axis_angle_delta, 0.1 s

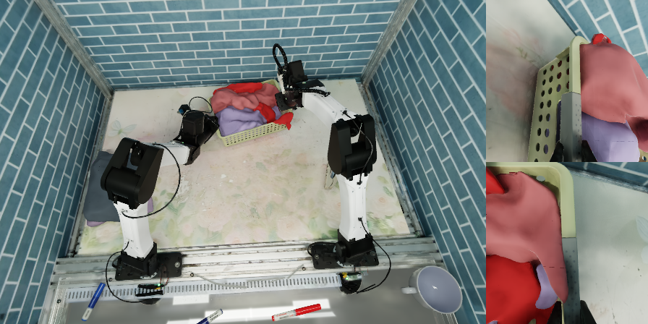R 565 -181 96, 56 6 -83, 24 -97 9, 14. L 505 97 80, 82 -34 -46, 18 -61 77, 15. Camera -86 6 868, 46 -1 -89, -5 -100 -1

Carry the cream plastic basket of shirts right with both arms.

right position: 0.4 -3.1 4.2; rotation: -0.02 -0.35 -0.93 2.0; gripper: 0.0
left position: 1.2 -2.4 4.1; rotation: -0.44 -0.02 -0.90 1.6; gripper: 0.0
